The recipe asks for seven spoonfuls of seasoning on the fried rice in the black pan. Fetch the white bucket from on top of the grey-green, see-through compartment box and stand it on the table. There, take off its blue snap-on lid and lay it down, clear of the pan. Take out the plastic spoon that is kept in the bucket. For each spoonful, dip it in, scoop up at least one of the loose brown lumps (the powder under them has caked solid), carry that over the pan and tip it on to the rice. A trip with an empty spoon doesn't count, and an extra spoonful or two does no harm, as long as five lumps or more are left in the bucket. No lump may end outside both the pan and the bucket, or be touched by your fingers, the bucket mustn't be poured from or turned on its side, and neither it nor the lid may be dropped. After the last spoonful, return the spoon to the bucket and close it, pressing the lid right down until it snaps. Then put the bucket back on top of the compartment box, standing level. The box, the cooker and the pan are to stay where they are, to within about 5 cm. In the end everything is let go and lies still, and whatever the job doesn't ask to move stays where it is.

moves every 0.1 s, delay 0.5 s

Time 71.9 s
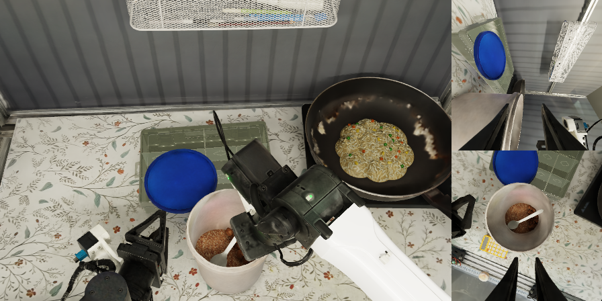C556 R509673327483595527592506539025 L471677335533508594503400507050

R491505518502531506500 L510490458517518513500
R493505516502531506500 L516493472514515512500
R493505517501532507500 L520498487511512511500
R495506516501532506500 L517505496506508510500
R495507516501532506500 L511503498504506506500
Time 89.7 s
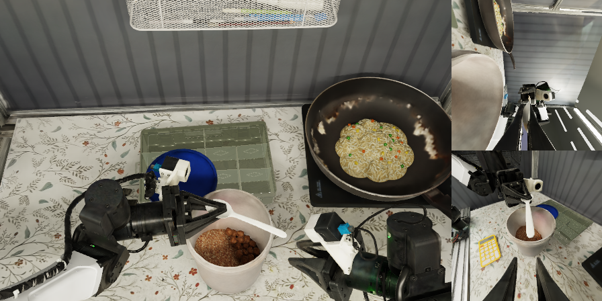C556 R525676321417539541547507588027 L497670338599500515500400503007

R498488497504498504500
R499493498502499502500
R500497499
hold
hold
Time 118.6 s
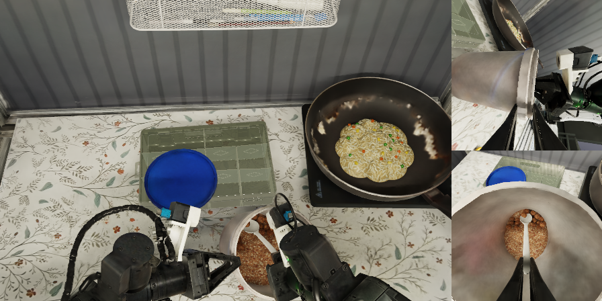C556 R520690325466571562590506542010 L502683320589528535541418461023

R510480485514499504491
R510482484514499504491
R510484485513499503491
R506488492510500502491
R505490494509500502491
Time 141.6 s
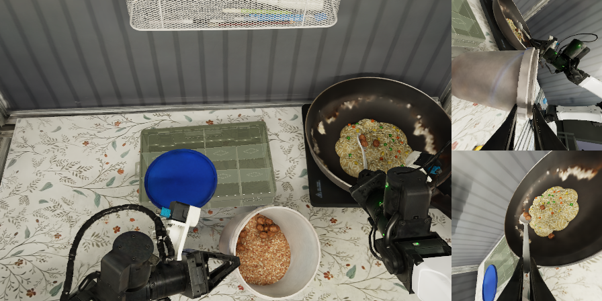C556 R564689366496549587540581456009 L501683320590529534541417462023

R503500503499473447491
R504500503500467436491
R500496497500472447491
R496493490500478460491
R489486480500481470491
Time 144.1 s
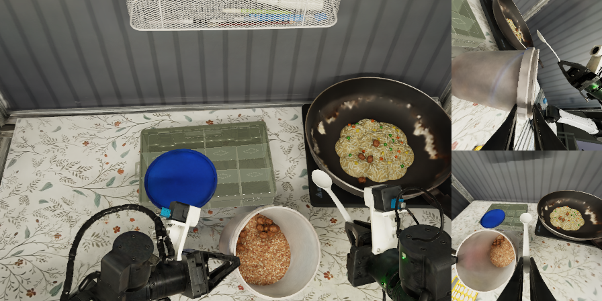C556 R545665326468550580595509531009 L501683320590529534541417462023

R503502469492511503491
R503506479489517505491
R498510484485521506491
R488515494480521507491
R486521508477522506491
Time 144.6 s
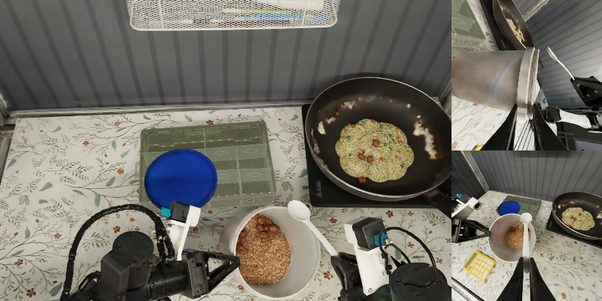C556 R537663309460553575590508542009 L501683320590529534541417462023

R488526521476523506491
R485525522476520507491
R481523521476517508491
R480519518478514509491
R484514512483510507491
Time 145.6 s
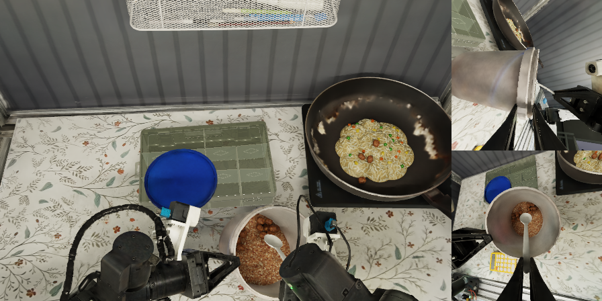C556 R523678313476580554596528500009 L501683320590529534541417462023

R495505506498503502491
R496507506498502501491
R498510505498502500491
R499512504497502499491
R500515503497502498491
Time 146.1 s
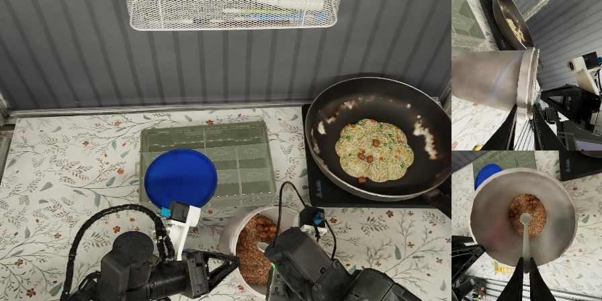C556 R520684315475584548595531494009 L501683320590529534541417462023

R501514502496502498491
R502512500496502498491
R503509500497502498491
R504508499497502498491
R504508499497502498491
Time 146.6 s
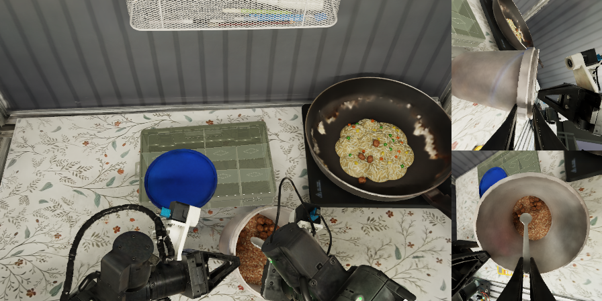C556 R517684317473583549594534494010 L501683320590529534541417462023

R504509498497502497491
R504508498497502497491
R504507498497501498491
R504504498
R504503498
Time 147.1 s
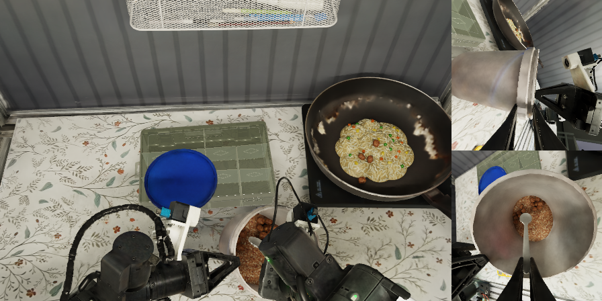C556 R517685318473583549594534494010 L501683320590529534541417462023

R502502498
R501501498
hold
hold
hold
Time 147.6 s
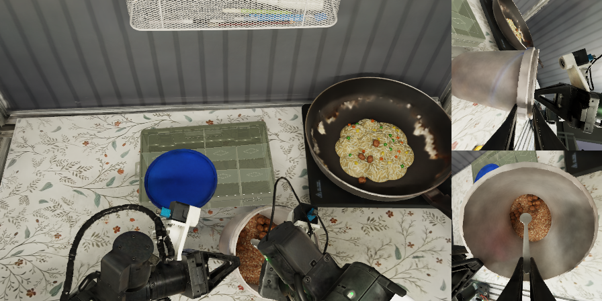C556 R518687318475585547594532492010 L501683320590529534541417462023

hold
R498502502500503501491
R497504503499505502491
R495509505497509503491
R493512508497511504491
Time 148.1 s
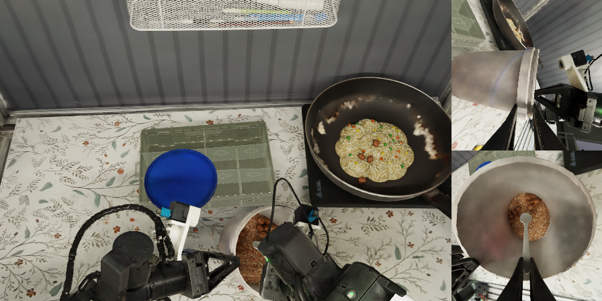C556 R518688317476585547594532491010 L501683320590529534541417462023

R493512510498512504491
R494509513500512505491
R498507514502509503491
R502508514503506500491
R504508513504504499491
R505507513505504498491
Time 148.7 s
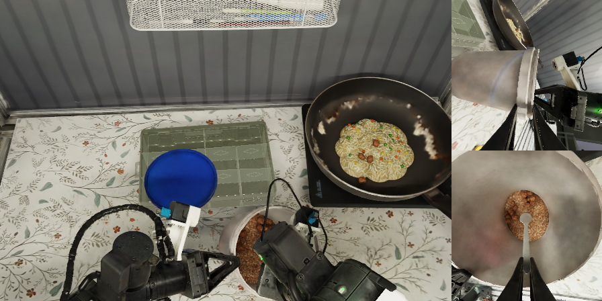C556 R517691318478587545592533481010 L501683320590529534541417462023

R505507513506504497491
R505506513507504496491
R506506514507504496491
R506505514508504496491
R504505514507503497491
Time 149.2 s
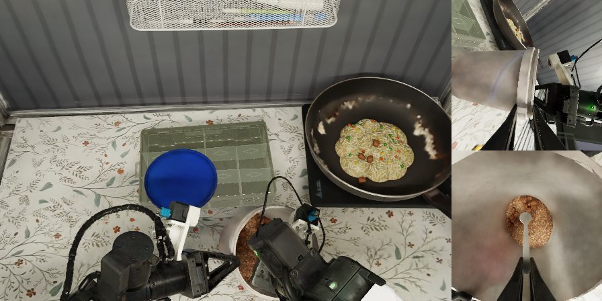C556 R517693322479584549590537476010 L501683320589529534541417462023

R503505514507503497491
R503507515507503497491
R503508516507503496491
R503507515506503496491
R504506514506503496491 L501500498502502501490
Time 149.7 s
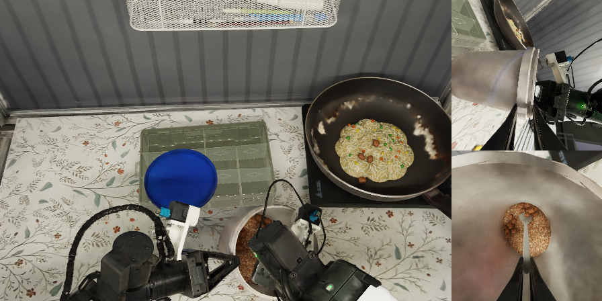C556 R517695325481582554590537475010 L501683320589529535541416463023

R505504514506504496491 L501500498503502501490
R506502513507504496491 L501500497503503501490
R507498512508505496491 L501501497503503501490
R508495512509505495491 L501500497503503501490
R509491511509506495491 L501501497503503501490
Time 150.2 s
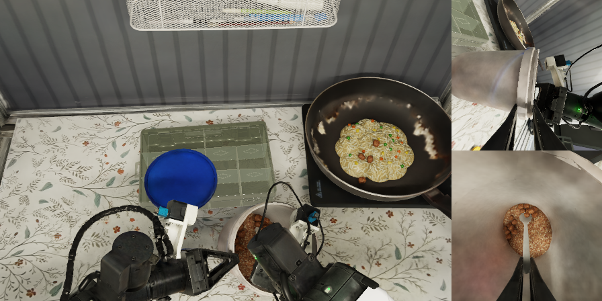C556 R517696325481581555590537476010 L501683321589529537541415466023

R510487510510506494491 L501500497503503501490
R510482507511505492491 L501500498502502500490
R511477504513504490491
R511472502513503489491
R510467501514503489491
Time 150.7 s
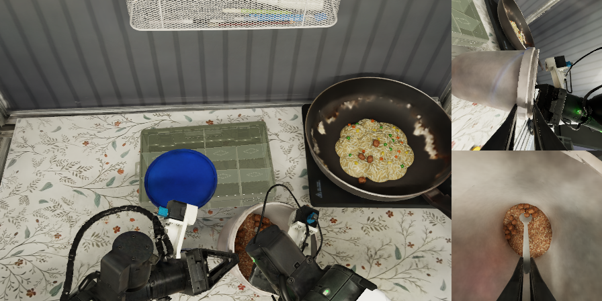C556 R517696325482581556590536477010 L501683321589529536541416465023

R507463499514501490491
R505461497514499490491 L499500502
R506463494515497489491 L499500502498498499490
R507464492515496487491 L499500502498498499490
R508466489517493487491 L499500503498498499490
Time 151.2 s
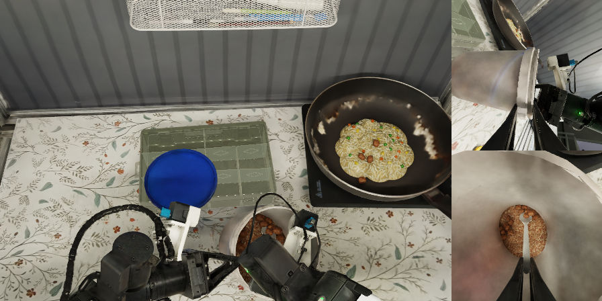C556 R519694323492578562594527478010 L501683320590528534541418461023

R510468488517491486491 L499500503497498499490
R513472485519488489491 L499500503497497499490
R514478485518486491491 L499500503497497499490
R510483491515489494491 L499500503497497499490
R505481495515488496491 L499500503497497499490
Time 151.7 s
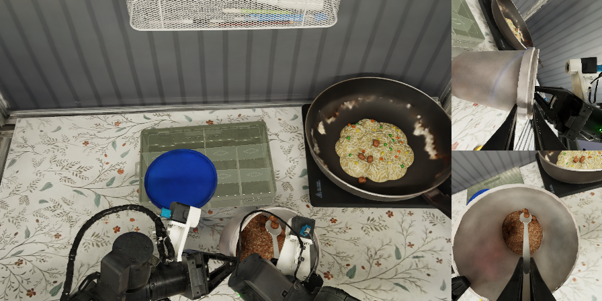C556 R519687319496571571597519486010 L502683320590528534541418460023

R502481496514488497491 L499500503498498499490
R502483494514488498491 L499500502498498499490
R500482497512491499491 L500500502
R499483498511492500491
R499484498511491499491
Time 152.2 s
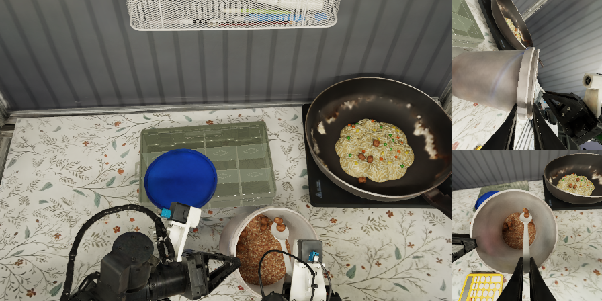C556 R524682313489559580599509507010 L501683320590528534541418461023

R500485496511490500491
R499484495511489500491
R497484497509491501491
R495486499507493501491
R494488500505496502491
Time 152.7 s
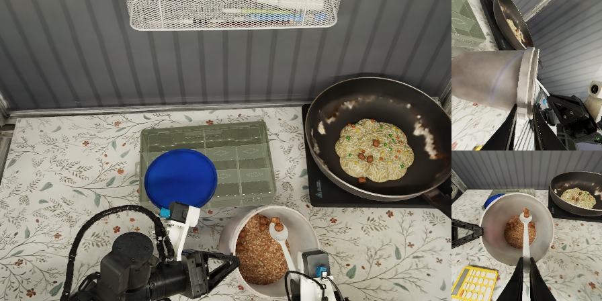C556 R527681310481552583598505519010 L501683320589528535541417462023

R494490501504497502491
R495490501504498503491
R495490501504498503491
R495490501503499503491
R496491501503499503491
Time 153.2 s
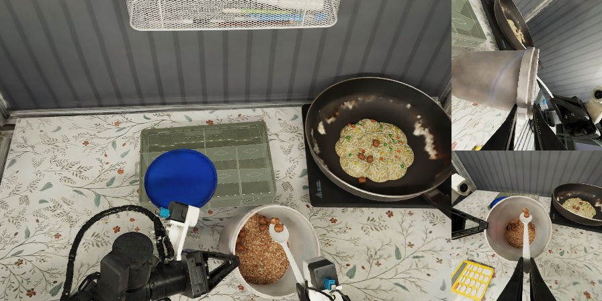C556 R527679309475548584596502527010 L501683320589528535541417463023

R497493500502499502491
R498494500
R499496500
hold
hold
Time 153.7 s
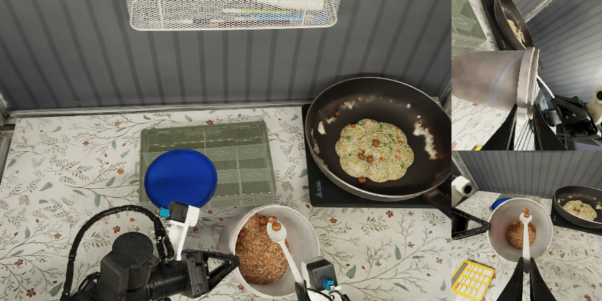C556 R527678309474546585596502528010 L501683320589528535541417463023

hold
R503497498502497501491
R507495495504494502491
R512493491507489502491
R515495489509486501491
R517496492511483500491
R517495494512481500491
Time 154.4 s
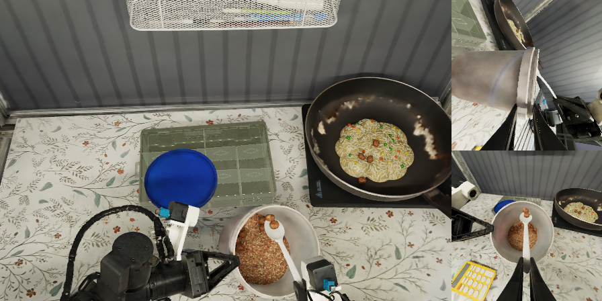C556 R526677309472544585595503530010 L501683320589528535541417463023

R514498506509485498491
R509499514507489498491
R502504521503492497491
R501506524502495499491
R502505527502498500491
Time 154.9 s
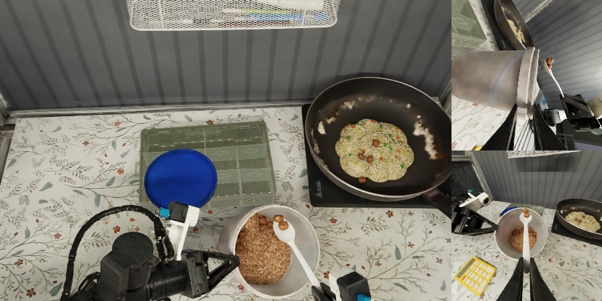C556 R536672306459531586591505542010 L501683320589528535541417463023

R505504530502501501491
R509505533503503501491
R512506535503505501491
R514508536503506501491
R514508537503506502491
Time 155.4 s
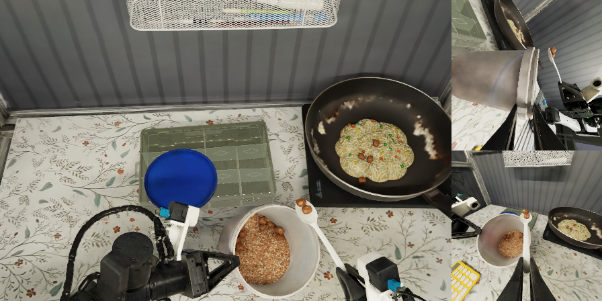C556 R543672315460527587591501541010 L501683320589528535541417463023

R515507538504506502491
R516506538504507502491
R517504538505507501491
R517502540505507501491
R518498542506508501491
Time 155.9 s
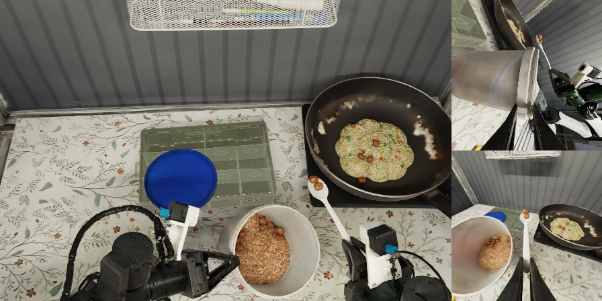C556 R549678330469531590595500532010 L501683320589528535541417463023

R519493544507509501491
R519489543505509501491
R520489542501510501491
R520491540496510500491
R520496538490510500491
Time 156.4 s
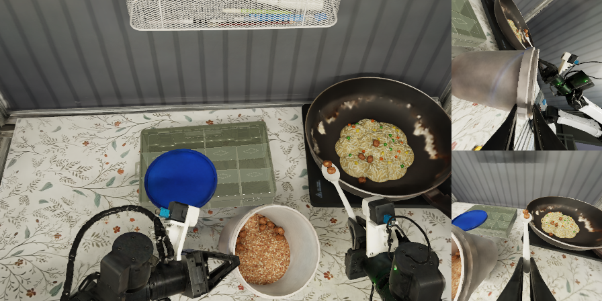C556 R555688344480535591598500522010 L501683320589528535541417463023

R521506534484510500491
R521515531479510500491
R516519517482518521491
R511520505486526543491
R508519495490534559491
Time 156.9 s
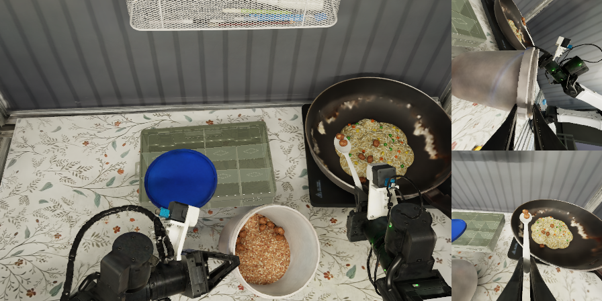C556 R561685361489536593599499512010 L501683320589528535541417463023

R507514496492538568491
R506511498494541572491
R506508499495542574491
R505507500496543574491
R505507500496543575491
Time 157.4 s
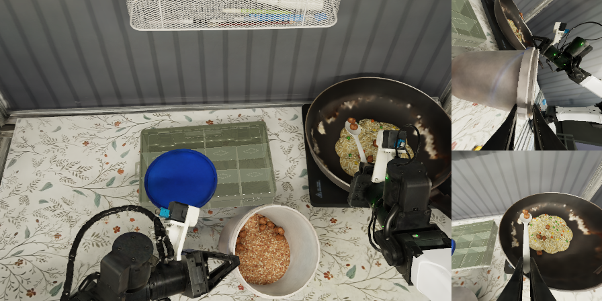C556 R564686369496549587593533486010 L501683320589528535541417463023

R505506501497532554491
R505506500497521534491
R505506500497500497491
R506506500498484469491
R506506501498472447491
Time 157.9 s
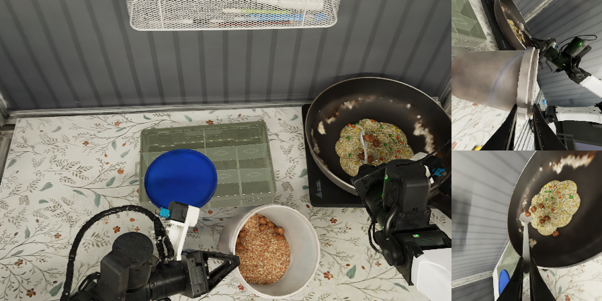C556 R564687368496550587530583454010 L501683320589528535541417463023

R505506501499466436491
R501502494499471447491
R497498487499477461491
R491492477499480471491
R486485468499481475491
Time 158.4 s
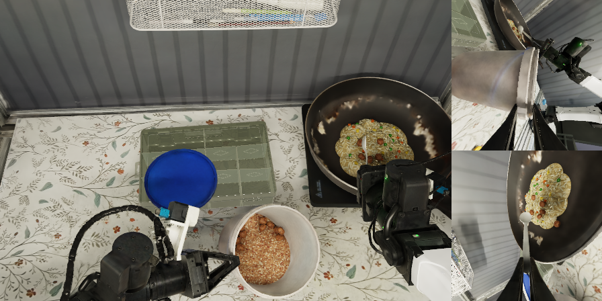C556 R564687368496550587537581455010 L501683320589528535541417463023

R481482463499480476491
R480484462498480476491
R481490461497480476491
R482493460496480476491
R484495458496480478491
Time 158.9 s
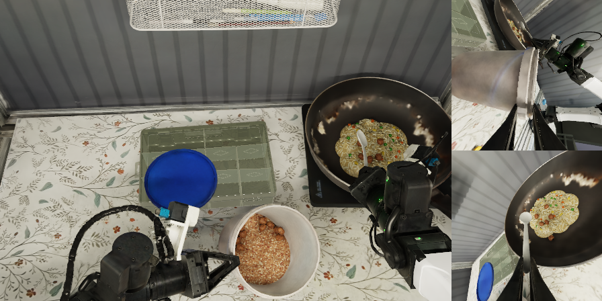C556 R563684364494549587576558472009 L501683320589528535541417463023

R485495457496480479491
R490500466496485484491
R489502465496484485491
R488501463496483486491
R488500464496484488491
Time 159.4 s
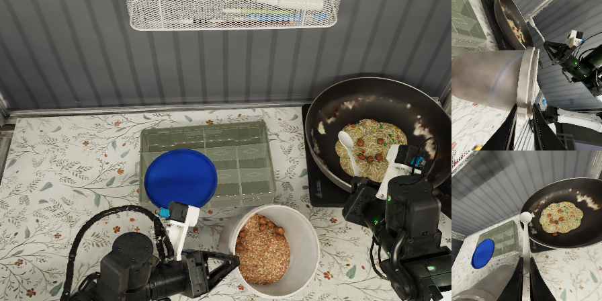C556 R554671349485548587594534498010 L501683320589528535541417463023

R486496461497483488491
R485494460497482487491
R487494465497484489491
R488489463499482489491
R489488461499480488491
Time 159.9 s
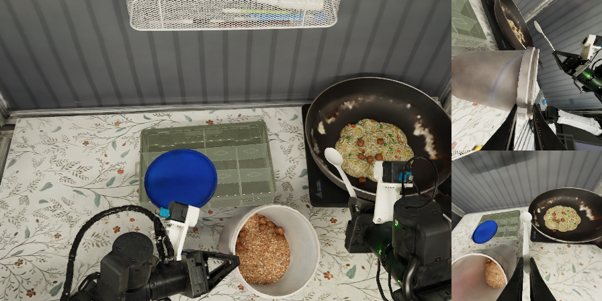C556 R550667337477550583597517517010 L501683320589528535541417463023

R490491459499476487491
R491494459499474487491
R493501463499473487491
R494505466498472487491
R492511476496474485491
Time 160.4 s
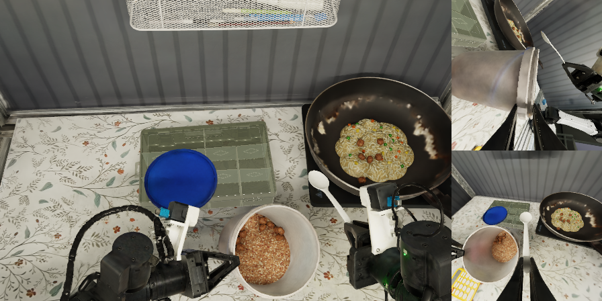C556 R545663325468553579594505535010 L501683320589528535541417463023

R487514483495474483491
R481522495494476481491
R478529503493479479491
R478534509492481477491
R481532513494484476491
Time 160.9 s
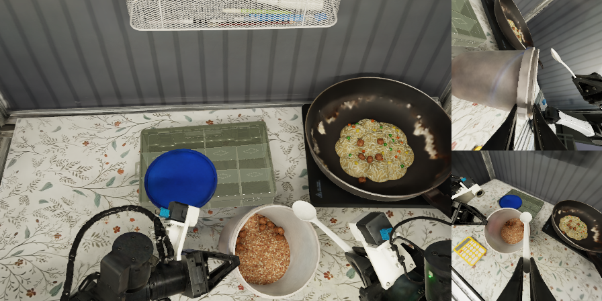C556 R544660313454558567577488563010 L501683320589528535541417463023

R482527516496486476491
R483525515497488477491
R490519511497492482491
R495520508497495486491
R499518507497497490491
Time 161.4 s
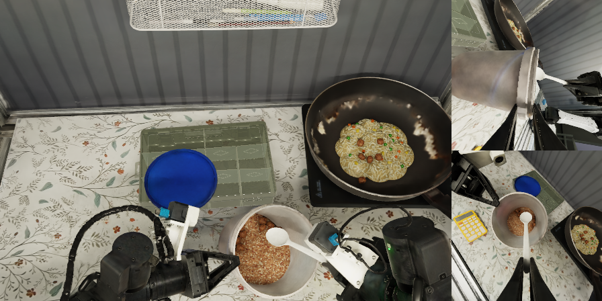C556 R533672316457576549552477582010 L501683320589528535541417463023

R497518506497497492491
R496516506497497494491
R496513506499498496491
R497511505
R498511504
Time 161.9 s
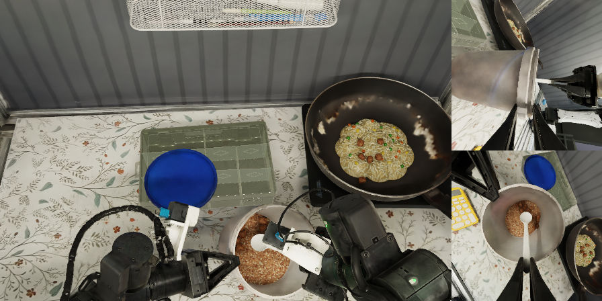C556 R528679321467584543538470588010 L501683320589528535541417463023

R499515502498500498491
R499518501496500498491
R500521500495500498491
R500519499495500498491
R501516498496500498491
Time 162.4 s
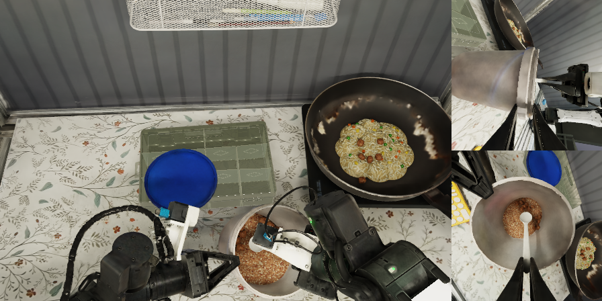C556 R526681324468584544535467588010 L501683320589528535541417463023

R502514497496500498491
R502513496496500498491
R502514496495500498491
R503514495495500498491
R502512496496500498491
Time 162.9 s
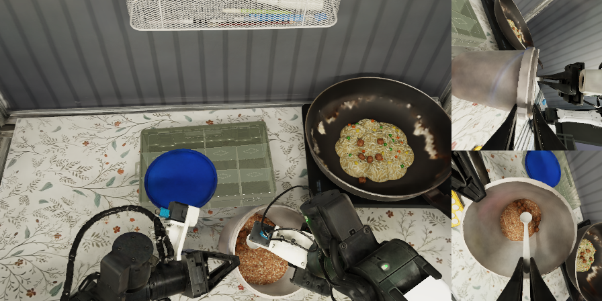C556 R526684325468584544535467588010 L501683320589528535541417463023

R502508496497500499491
R501503498
R501501498
R501501498
R501501498
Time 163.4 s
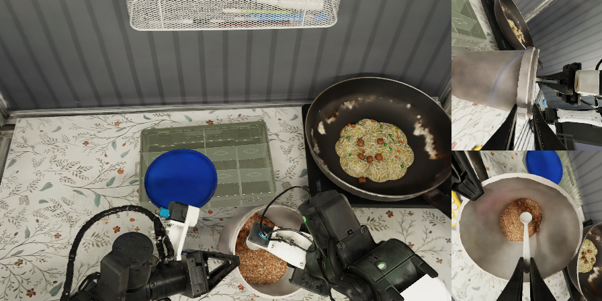C556 R526686325469585543534468588010 L501683320589528535541417463023

R501501498
hold
hold
hold
hold
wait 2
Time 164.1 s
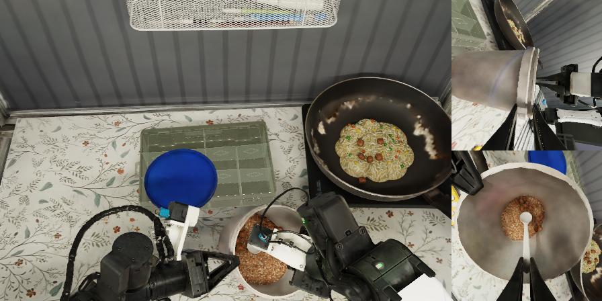C556 R526687324470586542534469589010 L501683320589528535541417463023

R499502502500499499491
R499505504500498498491
R499509508500496497491
R499512511501494496491
R496511512502494497491
R494509513503494499491
R490507510503495501491
R489508508502497502491
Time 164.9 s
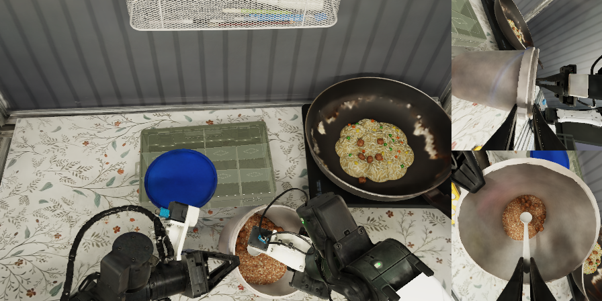C556 R526689324471587539531470590010 L501683320589528535541417463023

R489507506502497504491
R489507505502498505491
R488507504502497506491
R487506504502497506491
R487505504502497507491
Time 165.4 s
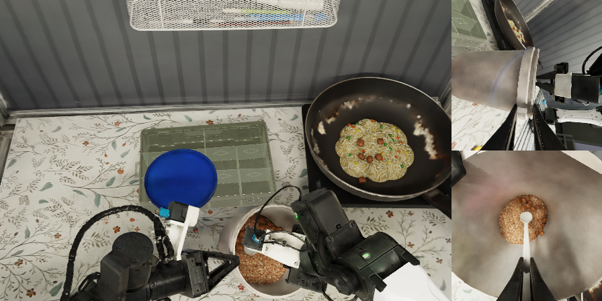C556 R524692328469586540526468591010 L501683320589528535541416463023

R487505505502497507491
R487505505502497507491
R488506506502498506491
R489507507501498505491
R489508507501498505491
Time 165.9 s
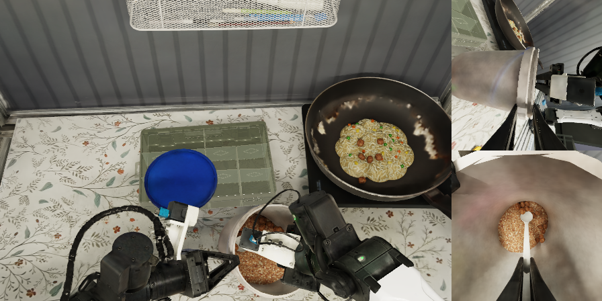C556 R521694328463584541526467591010 L501683321589528536541416464023

R491506505501498504491
R491505505501498503491 L501500498502502501490
R492502504501498503491 L501500497503503501490
R492500503501498504491 L501500497503503501490
R492497502502498505491 L501500497504503501490
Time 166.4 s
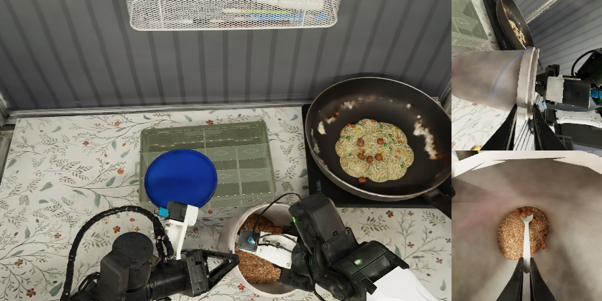C556 R519696330458581541526468591010 L501683321589528536541415466023

R491494500502497506491 L501500497503503501490
R492490499502497507491 L501500497503503501490
R493485498502497509491 L501500497503503501490
R495481496500498511491 L501500497503503501490
R498475495499499513491 L501500498502502501490
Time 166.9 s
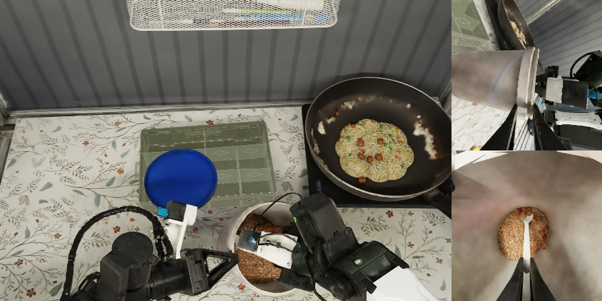C556 R519696330458581541526468591010 L501683321589528537541415467023

R499471494498499514491
R501469493498500515491
R503470493497502515491
R504471492496503515491
R505471490496504517491
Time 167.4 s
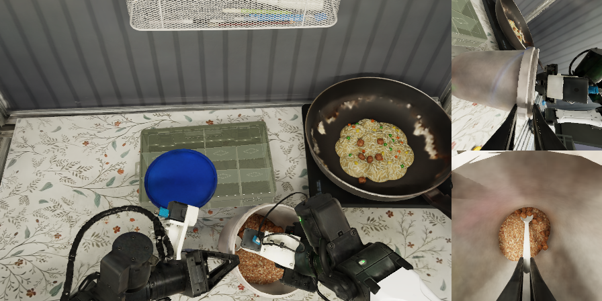C556 R519695329452579539527472592010 L501683320589528535541416463023

R505472489495505519491
R506474486496508520491
R506475484496510521491
R507477482499514520491
R507477484503517518491
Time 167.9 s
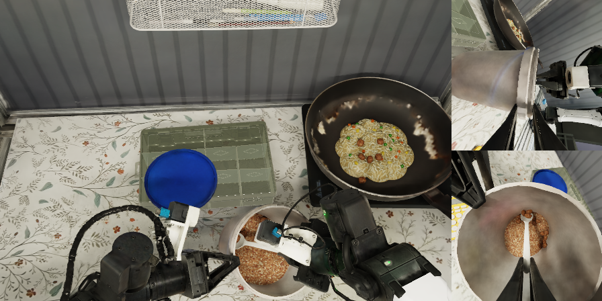C556 R522688327444574537534480592010 L501683320589528535541417462023

R504479491504514514491
R504480497505515512491
R503482500505516511491
R504484498505516510491
R504483501505513508491
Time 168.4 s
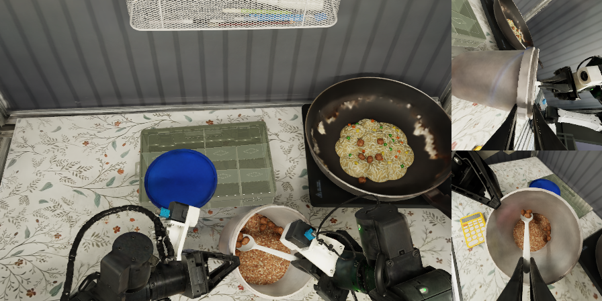C556 R528683318435563543551494586010 L501683320589528535541417462023

R504482505506513508491
R504484505506513508491
R504485501506513508491
R504482501506513508491
R504480503507513508491
